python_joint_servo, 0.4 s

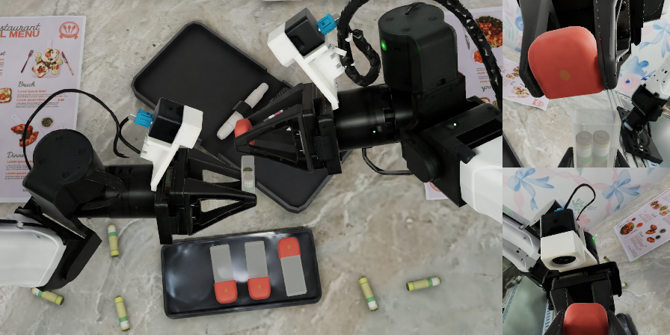R joints 26 89 56 1 -65 9, 276 -6 234, -7 97 -22, 78 -9 -61, 28. L joints -30 99 28 72 60 -25, 235 1 178, 0 -100 1, -90 1 44, 25. Camera 3 -4 850, 36 0 -93, 0 -100 0
right.servo_j([0.451, 1.555, 0.979, 0.013, -1.137, 0.155])
right.gripper.move(0.028)
left.servo_j([-0.518, 1.736, 0.487, 1.253, 1.049, -0.436])
left.gripper.move(0.025)

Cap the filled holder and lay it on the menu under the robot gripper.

right.servo_j([0.470, 1.571, 0.958, 0.001, -1.147, 0.129])
right.gripper.move(0.000)
left.gripper.move(0.000)
